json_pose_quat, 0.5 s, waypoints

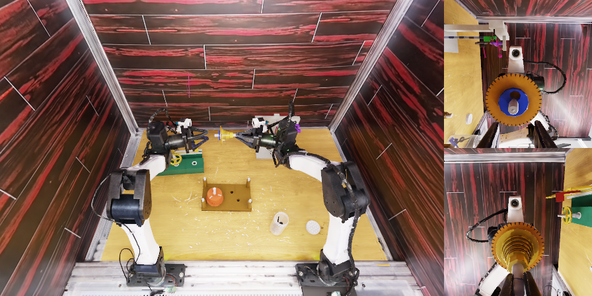R 445 -3 266, 24 97 -1, -1 0 -100, 11. L 443 133 270, 27 -96 0, 1 0 100, 30. Camera -124 62 885, 63 0 -77, 0 -100 -1
{"right": {"position": [0.445, -0.003, 0.266], "rotation": [0.700, -0.704, 0.089, -0.080], "gripper": 0.011}, "left": {"position": [0.443, 0.133, 0.270], "rotation": [0.701, 0.700, 0.097, 0.093], "gripper": 0.030}}

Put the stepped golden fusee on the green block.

{"right": {"position": [0.445, -0.003, 0.269], "rotation": [0.701, -0.703, 0.085, -0.084], "gripper": 0.000}, "left": {"rotation": [0.701, 0.700, 0.096, 0.092]}}
